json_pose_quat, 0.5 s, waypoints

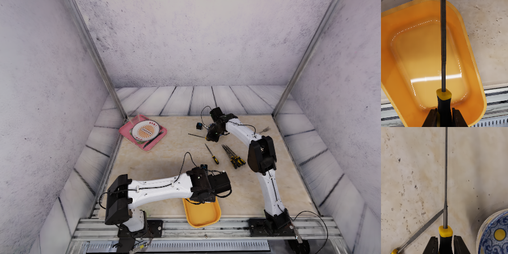R 474 -47 84, 22 34 -92, 94 -31 11, 14. L 109 10 148, 22 -9 -97, -11 -99 7, 14. Camera -133 60 888, 66 1 -75, -1 -100 -1
{"right": {"position": [0.474, -0.047, 0.084], "rotation": [0.073, -0.787, -0.582, -0.192], "gripper": 0.014}, "left": {"position": [0.109, 0.010, 0.148], "rotation": [0.038, 0.992, -0.049, 0.110], "gripper": 0.014}}

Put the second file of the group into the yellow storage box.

{"right": {"position": [0.473, -0.047, 0.084], "rotation": [0.073, -0.787, -0.582, -0.191], "gripper": 0.000}, "left": {"position": [0.078, -0.013, 0.116], "rotation": [-0.022, 0.985, 0.115, 0.125], "gripper": 0.000}}
